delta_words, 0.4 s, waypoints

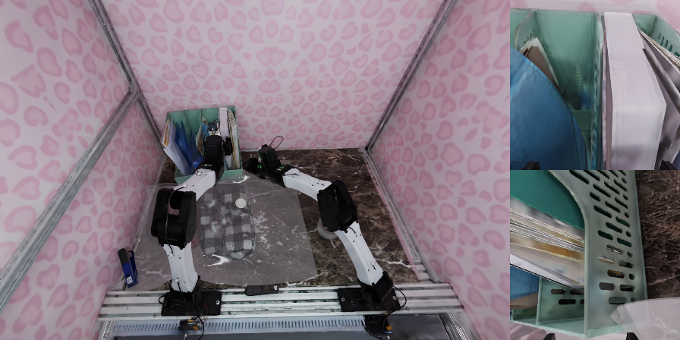R -44 764 659, -63 52 58, 68 73 8, 41. L -168 635 709, -8 22 97, 99 -6 9, 70. Camera 873, -1 77 64, 100 1 0

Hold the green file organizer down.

R left 22 down 21 away 25 tipaway 0 close 1 L down 6 away 23 tipnear 1 close 1
